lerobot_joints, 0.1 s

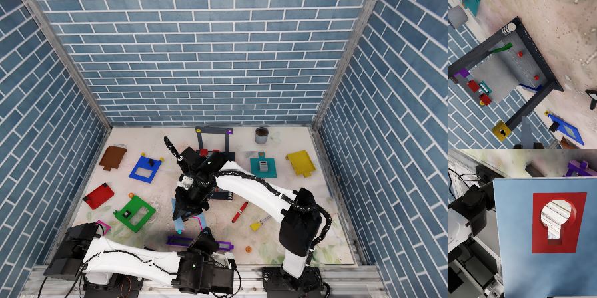R joints 54 101 94 -66 -42 44, 140 65 217, -40 58 -71, 10 -74 -66, 23. L joints -96 99 71 -61 -58 33, 112 -18 156, 84 -10 -53, -39 57 -72, 10. Camera -120 -86 875, 63 1 -78, 0 -100 -2
{"right_j1.pos": 53.6, "right_j2.pos": 100.9, "right_j3.pos": 93.9, "right_j4.pos": -65.8, "right_j5.pos": -41.5, "right_j6.pos": 44.4, "right_grip.pos": 24, "left_j1.pos": -95.7, "left_j2.pos": 99.3, "left_j3.pos": 71.4, "left_j4.pos": -60.5, "left_j5.pos": -57.9, "left_j6.pos": 33.3, "left_grip.pos": 10}

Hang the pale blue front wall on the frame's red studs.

{"right_j1.pos": 53.7, "right_j2.pos": 100.9, "right_j3.pos": 93.8, "right_j4.pos": -66.0, "right_j5.pos": -41.6, "right_j6.pos": 43.8, "right_grip.pos": 39, "left_j1.pos": -95.6, "left_j2.pos": 99.1, "left_j3.pos": 71.3, "left_j4.pos": -60.1, "left_j5.pos": -57.7, "left_j6.pos": 33.1, "left_grip.pos": 0}
